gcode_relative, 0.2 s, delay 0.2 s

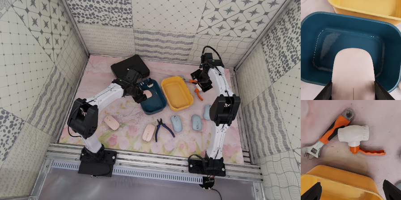R 481 -252 123, 17 0 -99, -79 -60 -14, 92. L 361 95 124, 29 -43 -86, -81 -59 2, 56. Camera -117 20 983, 47 3 -88, 10 -99 2

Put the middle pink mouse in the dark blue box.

T1 G91 G1 X5.0 Y-7.6 Z-9.3 A0.0 B0.0 C0.0 S93.0
T2 G91 G1 X4.3 Y-3.7 Z-4.5 A0.2 B0.0 C-1.2 S15.0
